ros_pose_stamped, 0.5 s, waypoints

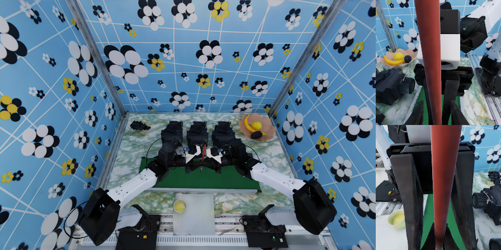R 227 3 209, -2 97 -24, 100 2 -1, 8. L 228 -4 245, 14 -98 -16, -99 -14 0, 34. Camera -105 70 923, 62 0 -78, 1 -100 0
right_pose: {position: {x: 0.2270, y: 0.0028, z: 0.2086}, orientation: {x: -0.552, y: -0.560, z: -0.429, w: 0.445}}
right_gripper: {position: 0.0081}
left_pose: {position: {x: 0.2285, y: -0.0040, z: 0.2451}, orientation: {x: 0.576, y: -0.499, z: 0.489, w: 0.426}}
left_gripper: {position: 0.0341}

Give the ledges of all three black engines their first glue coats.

right_pose: {position: {x: 0.2104, y: 0.0141, z: 0.2126}, orientation: {x: -0.558, y: -0.554, z: -0.434, w: 0.440}}
right_gripper: {position: 0.0000}
left_pose: {position: {x: 0.2834, y: 0.0826, z: 0.2385}, orientation: {x: 0.687, y: -0.391, z: 0.474, w: 0.388}}
left_gripper: {position: 0.0283}
